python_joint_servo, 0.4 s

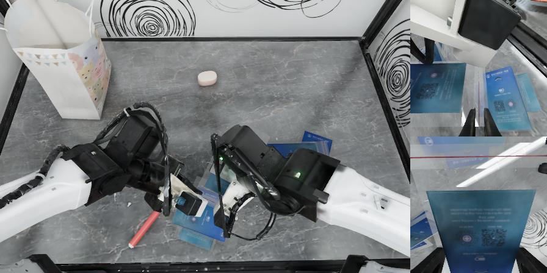R joints 53 78 57 -41 16 -107, 234 -73 151, 49 19 -85, 31 87 38, 79. L joints -42 81 46 -23 39 76, 178 14 131, -9 -75 -66, -81 44 -39, 10. Camera 3 1 721, 47 -1 -88, 0 -100 1
right.servo_j([0.919, 1.359, 0.994, -0.720, 0.278, -1.872])
right.gripper.move(0.079)
left.servo_j([-0.726, 1.412, 0.808, -0.400, 0.674, 1.319])
left.gripper.move(0.010)

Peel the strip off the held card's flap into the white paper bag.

right.servo_j([0.919, 1.359, 0.993, -0.716, 0.280, -1.868])
right.gripper.move(0.065)
left.servo_j([-0.743, 1.338, 0.823, -0.443, 0.756, 1.277])
left.gripper.move(0.000)
